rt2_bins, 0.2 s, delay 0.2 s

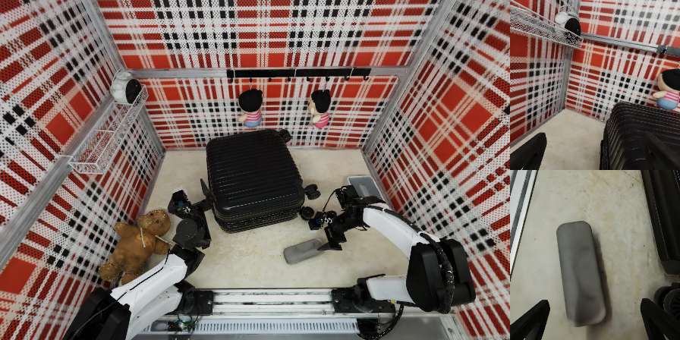R 199 -173 99, -5 58 -81, 99 13 3, 90. L 298 279 279, 93 33 16, 30 -93 20, 90. Camera -121 55 878, 64 0 -77, -1 -100 -1

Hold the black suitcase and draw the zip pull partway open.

0 126 132 129 126 128 135 0 128 128 128 128 128 128 0
